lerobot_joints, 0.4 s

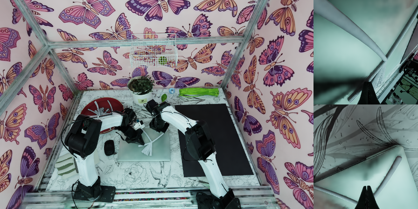R joints 41 134 114 -65 -1 66, 354 12 41, 4 8 -100, -40 -91 -9, 0. L joints -18 111 65 -47 41 -9, 271 99 30, -24 -63 -74, -4 -76 65, 0. Camera -102 -29 881, 62 6 -78, 8 -100 -2
{"right_j1.pos": 41.4, "right_j2.pos": 133.5, "right_j3.pos": 113.8, "right_j4.pos": -65.3, "right_j5.pos": -0.7, "right_j6.pos": 65.6, "right_grip.pos": 0, "left_j1.pos": -18.2, "left_j2.pos": 111.3, "left_j3.pos": 65.3, "left_j4.pos": -46.8, "left_j5.pos": 41.3, "left_j6.pos": -9.4, "left_grip.pos": 0}

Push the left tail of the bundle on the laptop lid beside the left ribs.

{"right_j1.pos": 41.2, "right_j2.pos": 132.0, "right_j3.pos": 107.8, "right_j4.pos": -61.3, "right_j5.pos": -1.6, "right_j6.pos": 64.1, "right_grip.pos": 1, "left_j1.pos": -18.6, "left_j2.pos": 112.5, "left_j3.pos": 65.0, "left_j4.pos": -46.8, "left_j5.pos": 38.6, "left_j6.pos": -9.5, "left_grip.pos": 0}
